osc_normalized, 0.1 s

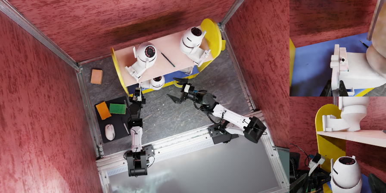R 337 11 349, 61 77 17, 78 -62 -1, 90. L 411 181 190, 88 -40 -25, -41 -91 2, 9. Camera 186 209 1328, 14 -4 -99, -29 -96 0

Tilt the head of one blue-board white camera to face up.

[-0.034, 0.028, 0.069, -0.021, -0.025, 0.009, -0.99, -0.007, 0.007, -0.001, 0.001, 0.001, 0.069, 1.00]
